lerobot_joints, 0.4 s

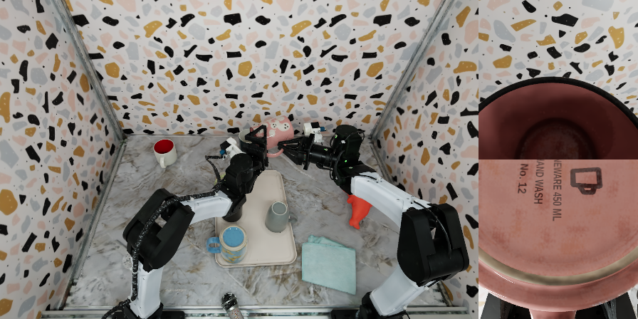R joints 12 97 66 19 -52 74, 430 -79 286, 43 89 -13, 5 -16 -99, 15. L joints -40 113 69 50 -16 -94, 471 -25 278, 91 -40 11, -6 13 99, 87. Camera -120 64 882, 64 -2 -77, -1 -100 1
{"right_j1.pos": 11.5, "right_j2.pos": 96.8, "right_j3.pos": 66.3, "right_j4.pos": 18.5, "right_j5.pos": -51.6, "right_j6.pos": 74.1, "right_grip.pos": 16, "left_j1.pos": -39.8, "left_j2.pos": 112.6, "left_j3.pos": 68.6, "left_j4.pos": 50.3, "left_j5.pos": -16.1, "left_j6.pos": -93.5, "left_grip.pos": 92}

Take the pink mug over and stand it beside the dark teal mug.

{"right_j1.pos": 10.6, "right_j2.pos": 95.6, "right_j3.pos": 65.2, "right_j4.pos": 18.3, "right_j5.pos": -52.7, "right_j6.pos": 73.8, "right_grip.pos": 53, "left_j1.pos": -39.3, "left_j2.pos": 112.4, "left_j3.pos": 68.3, "left_j4.pos": 50.9, "left_j5.pos": -15.6, "left_j6.pos": -93.8, "left_grip.pos": 48}
